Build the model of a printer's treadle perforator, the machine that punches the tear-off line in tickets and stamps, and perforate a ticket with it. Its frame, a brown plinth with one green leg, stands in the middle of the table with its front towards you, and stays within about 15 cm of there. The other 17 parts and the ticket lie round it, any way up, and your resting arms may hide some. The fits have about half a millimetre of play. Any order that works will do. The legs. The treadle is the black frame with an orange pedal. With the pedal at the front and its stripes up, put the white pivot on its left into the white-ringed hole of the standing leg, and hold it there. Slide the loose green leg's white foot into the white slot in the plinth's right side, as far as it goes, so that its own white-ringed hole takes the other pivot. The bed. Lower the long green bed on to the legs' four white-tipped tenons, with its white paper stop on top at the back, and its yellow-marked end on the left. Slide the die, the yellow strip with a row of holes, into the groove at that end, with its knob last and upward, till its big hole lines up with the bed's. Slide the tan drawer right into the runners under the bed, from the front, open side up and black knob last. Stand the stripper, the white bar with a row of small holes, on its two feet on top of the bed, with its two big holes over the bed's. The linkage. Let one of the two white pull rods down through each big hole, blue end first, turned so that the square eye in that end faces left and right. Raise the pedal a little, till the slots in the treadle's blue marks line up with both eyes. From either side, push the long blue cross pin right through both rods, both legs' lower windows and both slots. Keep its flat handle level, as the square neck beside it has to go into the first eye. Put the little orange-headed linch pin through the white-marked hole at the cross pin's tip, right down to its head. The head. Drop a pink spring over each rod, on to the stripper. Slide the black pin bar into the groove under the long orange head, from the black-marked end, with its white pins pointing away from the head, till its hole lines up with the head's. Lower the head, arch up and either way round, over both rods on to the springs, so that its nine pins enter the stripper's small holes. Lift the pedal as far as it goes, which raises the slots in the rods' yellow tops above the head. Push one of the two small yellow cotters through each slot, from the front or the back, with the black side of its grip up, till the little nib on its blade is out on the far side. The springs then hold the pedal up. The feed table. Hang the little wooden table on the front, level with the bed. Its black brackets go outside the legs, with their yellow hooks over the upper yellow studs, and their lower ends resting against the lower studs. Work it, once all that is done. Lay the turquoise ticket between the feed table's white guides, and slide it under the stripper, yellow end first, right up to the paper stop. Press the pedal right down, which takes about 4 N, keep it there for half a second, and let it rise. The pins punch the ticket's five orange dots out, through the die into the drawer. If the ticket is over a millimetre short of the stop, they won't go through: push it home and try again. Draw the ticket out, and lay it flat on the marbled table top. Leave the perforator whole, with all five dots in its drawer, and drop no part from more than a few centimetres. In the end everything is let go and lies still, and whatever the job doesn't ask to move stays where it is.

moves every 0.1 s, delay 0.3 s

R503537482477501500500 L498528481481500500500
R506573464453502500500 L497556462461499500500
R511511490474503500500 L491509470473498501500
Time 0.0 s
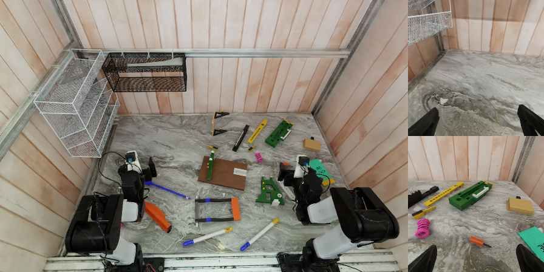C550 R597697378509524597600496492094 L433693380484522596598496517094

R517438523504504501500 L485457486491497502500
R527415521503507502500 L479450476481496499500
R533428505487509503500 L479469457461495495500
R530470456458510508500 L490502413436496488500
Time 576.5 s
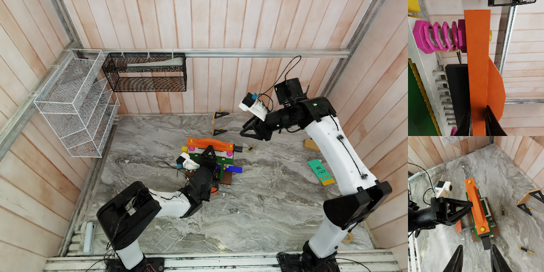C550 R534639374429567524540511591032 L509669380517500599500400500016

hold
hold
R506505510500504499500 L500501500499500500514
R513511521499508498500 L500501500499500500514
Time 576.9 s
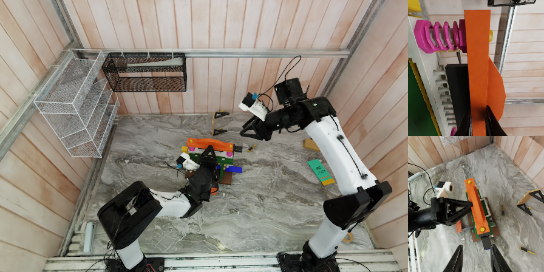C550 R534639374429567524540511591032 L509669380517500599500400500016

R525522536498515496508 L500501500499500500512
R537531549496522494508
R548541555495527493510 L499501491
R554544556494530492506 L497501482
R559543553495531492509 L495501475
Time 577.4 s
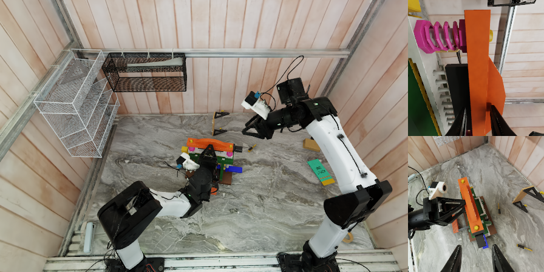C550 R538641378431567528547511588038 L509669380517500599500400500029

R562539551496531492506 L493495473
R565539545496531492508 L493494482
R568540542496531492506 L494491492
R571540536496531493509 L494492498501498498500
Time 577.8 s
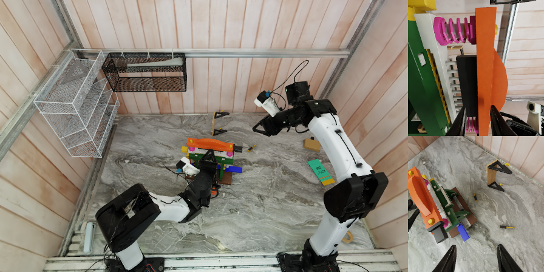C550 R554654393445574539570514570049 L509671374518502598501400501029

R573540533497532493506 L495493499
R574540529497532493508 L496493499
R575539526498531493506 L496493499
R576539523498531493509 L497494499
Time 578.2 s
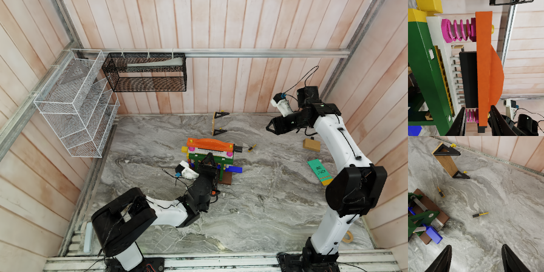C550 R575666403463579548588513546060 L508671371518502598501400501029

R577539519498531493506 L498497500
R577540515498530493510
R576542512498530493507 L500502500
R572544507498528493510 L500502500
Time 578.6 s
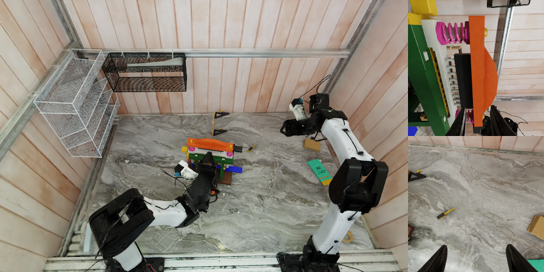C550 R597678408482583552598511517071 L507669371517500599500400500029

R568546503497527493507 L500502500
R558542503497523494509 L500502500
R551538505498520494505
R540531507500515495506
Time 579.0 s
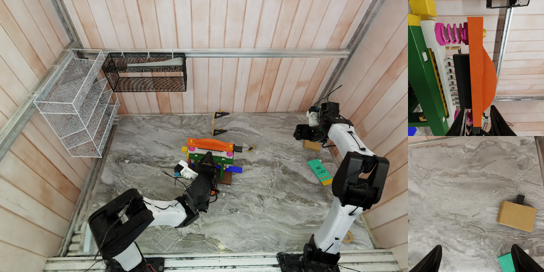C550 R618692410499586551599507489083 L507669371517500599500400500029

R532526506500512495500
R523516505500509495500
R516509504500506496500
R511505502500505496500
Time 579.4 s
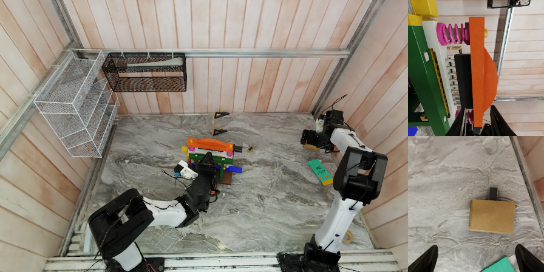C550 R631704410509588548596505473092 L507669371517501599500400501029

R510503502500504496500
R510503501500504496500
R509504501500503497500
R508504500499503497500
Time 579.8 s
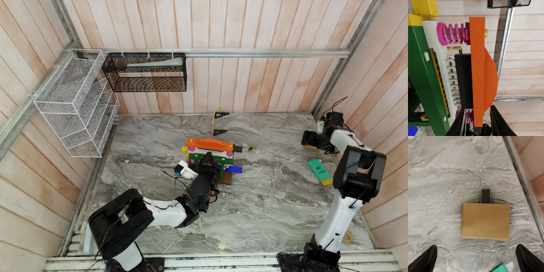C550 R633706411511587548595504469093 L507669371517501599500400501029

R505504500
R504503499
hold
R501498501
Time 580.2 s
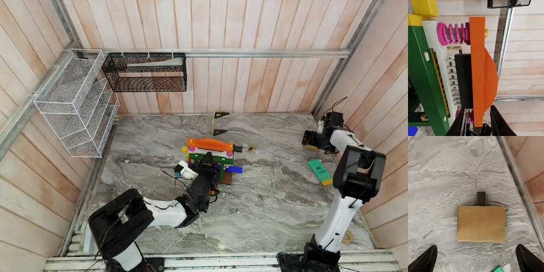C550 R635707411515587547594502467093 L507669371517501599500400501029

R500498501
R500498501
R500497501
R500498501
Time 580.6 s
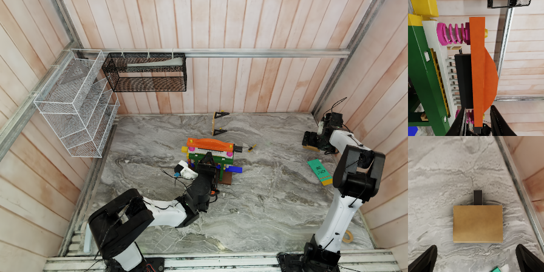C550 R636707411516587546594500466093 L507669371517501599500400501029

R500498501
R500498501
R500498501
R499498501
R502504507499499499500
R504510511498499498500
R505514512497499498500
R503518508496499499500
R501516505496499499500
R501512504497499499500
R500508502
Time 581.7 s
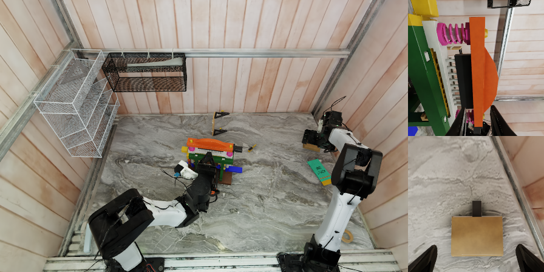C550 R637709415517587547594500466093 L507669371517501599500400501029

R499509501498499499500
R498510500497498499500
R498512500497498499500
R499513501497498499500
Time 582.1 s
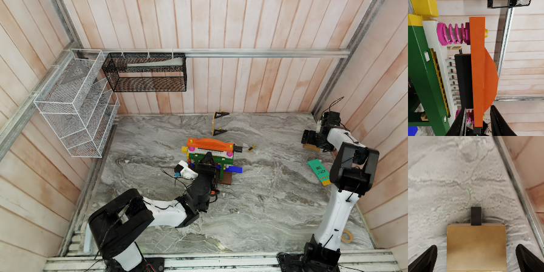C550 R638712417517587546594499466093 L507669371517501599500400501029

R499510500
R499506501
R498502500
R498502501
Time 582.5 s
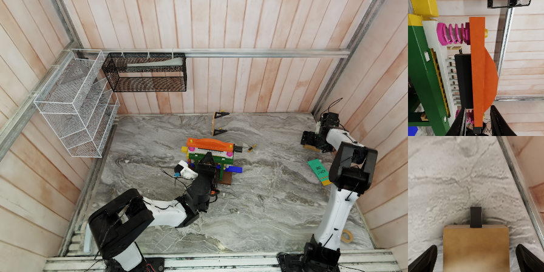C550 R638715417517588544594499466093 L507669371517501599500400501029

R498502500
R499502500
R499502500
R500502500
R499502499
hold
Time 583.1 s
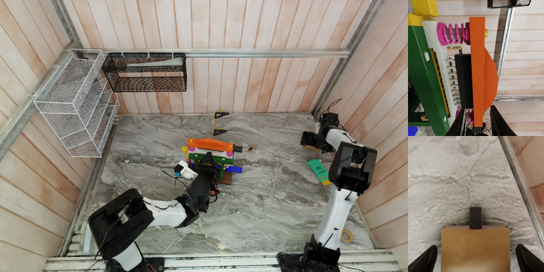C550 R639715417517588544594498466093 L507669371517501599500400501029

R500501499500500501491
R499501499500501501491
R499501499500500501495
hold
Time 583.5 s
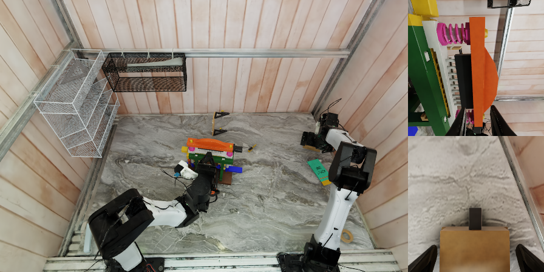C550 R639716417518588544594497467091 L507669371517501599500400501029

hold
hold
R499501499500500501460
R499501499500500500460
R499501499500500500471
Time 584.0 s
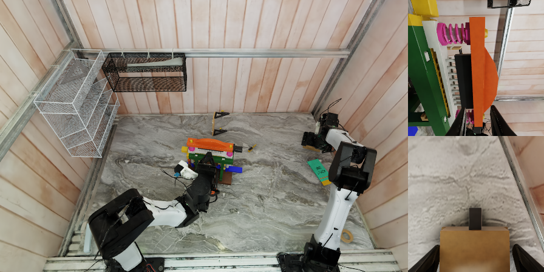C550 R639716417518588544594497467085 L507669371517501599500400501029

R499501499500500500472
R500501499500500500472
hold
hold
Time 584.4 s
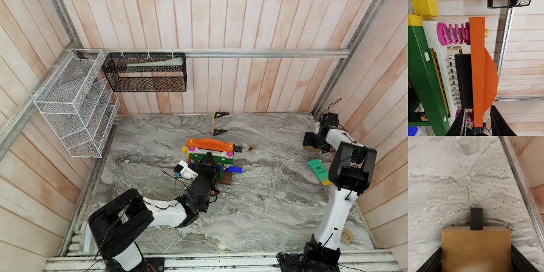C550 R639716417518588544594498467071 L507669371517501599500400501029

hold
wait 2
R499501498
R499501498
R499501498
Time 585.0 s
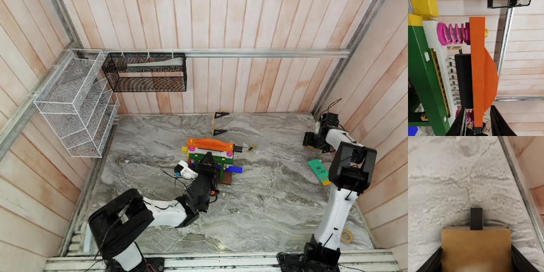C550 R639716417518588544594498467071 L507669371517501599500400501029

R500501498
R500501498
R500501498
R499492498
R499482498
R499474498
R499466498
R500467501
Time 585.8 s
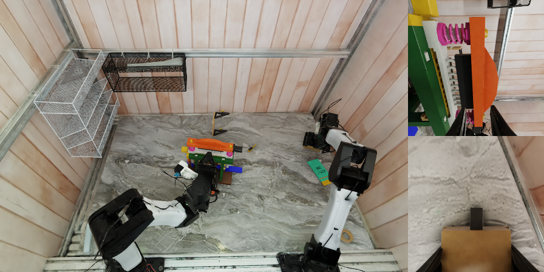C550 R639716417518588544594498467071 L507669371517501599500400501029

R502468504503500499490
R503468508505500498490
R503468510506500498490
R503468511507500498490
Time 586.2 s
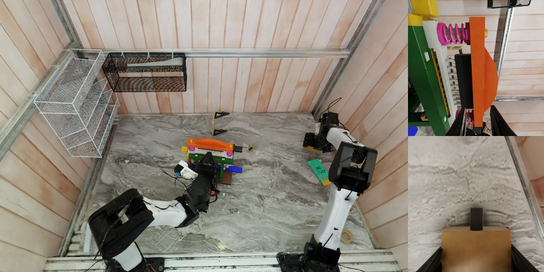C550 R638715414516591539594497467071 L507669371517501599500400501029

R504468512507500498490
R504471511507500498490
R503478509506501498490
R501490504
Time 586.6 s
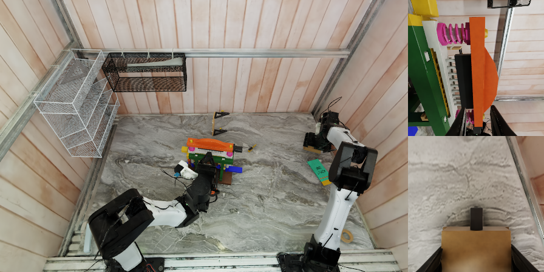C550 R638714414516591538594497467071 L507669371517501599500400501029

hold
R500504501
R500504501
R500504501
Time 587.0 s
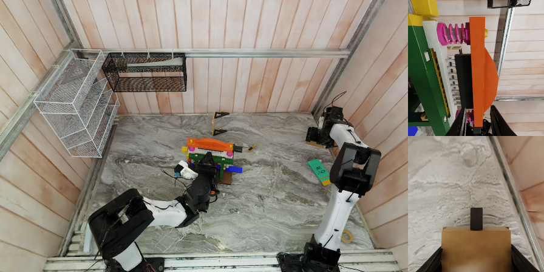C550 R639706417517588543594498467071 L507669371517501599500400501029

R500504501
R500504501
R500505500
R500505499
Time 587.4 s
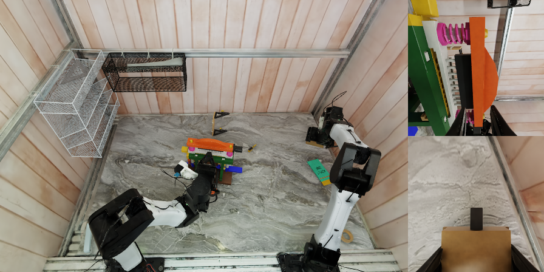C550 R639706417518588544594498466071 L507669371517501599500400501029

R500505499
R500506498
R499506498
R495496494498499501490 L513506493497512504500
